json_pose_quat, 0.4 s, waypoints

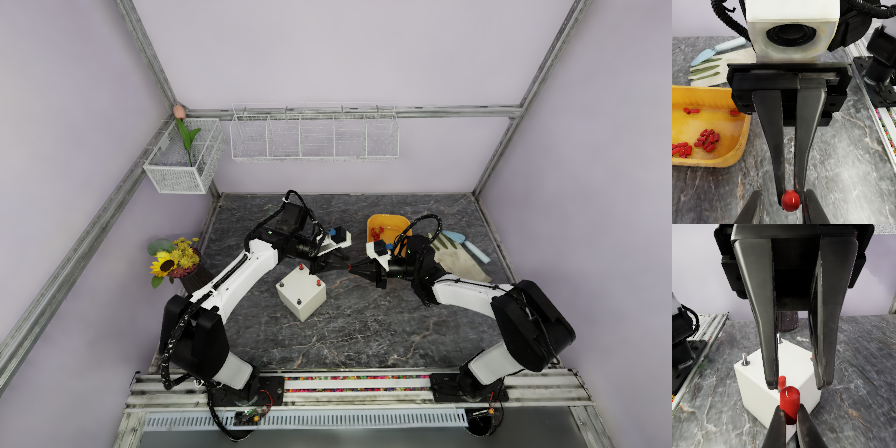R 264 7 196, 4 99 -10, 100 -4 -1, 8. L 270 32 225, -4 -87 -49, -100 5 0, 21. Camera -124 60 877, 63 -1 -78, -2 -100 0
{"right": {"position": [0.264, 0.007, 0.196], "rotation": [0.469, -0.538, -0.512, -0.479], "gripper": 0.008}, "left": {"position": [0.270, 0.032, 0.225], "rotation": [0.365, 0.595, -0.626, 0.348], "gripper": 0.021}}

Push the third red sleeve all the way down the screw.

{"right": {"position": [0.264, 0.006, 0.195], "rotation": [0.468, -0.544, -0.507, -0.478], "gripper": 0.004}, "left": {"position": [0.269, 0.031, 0.219], "rotation": [0.368, 0.599, -0.622, 0.344], "gripper": 0.022}}
